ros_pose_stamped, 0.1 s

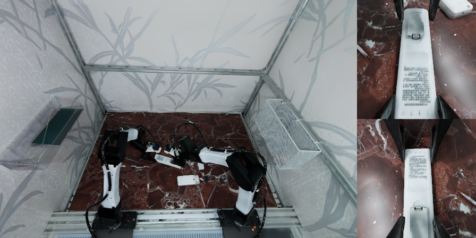R 300 25 53, 20 58 -79, 95 -33 0, 36. L 335 131 15, -25 -73 -64, -95 31 2, 49. Camera -117 42 894, 66 -5 -75, -2 -100 5
right_pose: {position: {x: 0.3002, y: 0.0248, z: 0.0528}, orientation: {x: -0.770, y: -0.549, z: -0.264, w: 0.190}}
right_gripper: {position: 0.0357}
left_pose: {position: {x: 0.3352, y: 0.1314, z: 0.0150}, orientation: {x: 0.536, y: -0.729, z: 0.244, w: 0.350}}
left_gripper: {position: 0.0489}

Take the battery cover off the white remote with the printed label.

right_pose: {position: {x: 0.3010, y: 0.0285, z: 0.0516}, orientation: {x: -0.765, y: -0.552, z: -0.268, w: 0.195}}
right_gripper: {position: 0.0348}
left_pose: {position: {x: 0.3335, y: 0.1412, z: 0.0007}, orientation: {x: 0.543, y: -0.744, z: 0.213, w: 0.327}}
left_gripper: {position: 0.0382}
